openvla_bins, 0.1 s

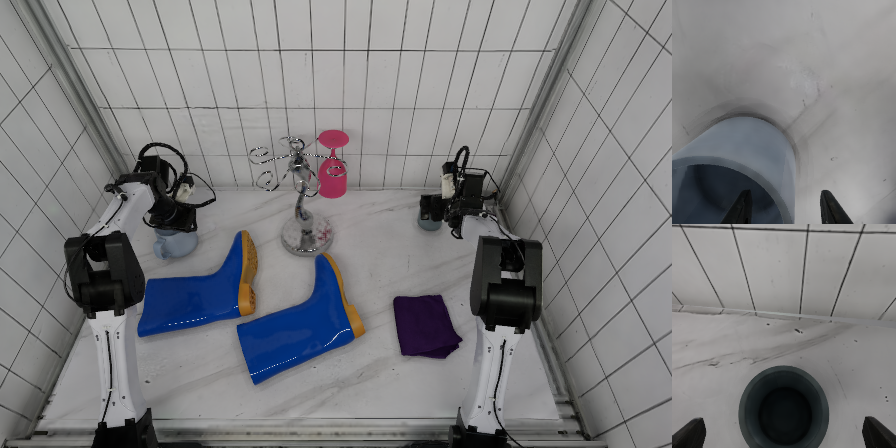R 284 -61 1066, -9 -24 97, 99 -8 8, 92. L -407 8 1057, 8 37 93, 98 13 -14, 40. Camera 886, 0 -65 -76

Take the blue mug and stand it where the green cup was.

128 128 128 128 128 128 255 128 128 128 128 127 129 0
